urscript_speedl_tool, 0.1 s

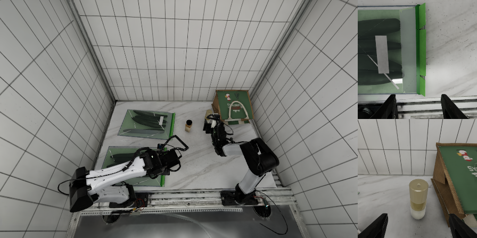R 245 777 588, -3 18 98, 100 -1 3, 80. L -72 781 267, 1 95 31, 100 0 -2, 59. Camera 909, 3 79 61, 100 -3 0

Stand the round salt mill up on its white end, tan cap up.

speedl(in_tool([-0.003, -0.002, 0.002, 0.00, 0.00, 0.00]), a=5) # right
rq_move(33) # right
speedl(in_tool([0.000, 0.000, 0.000, 0.00, 0.00, 0.00]), a=5) # left
rq_move(90) # left
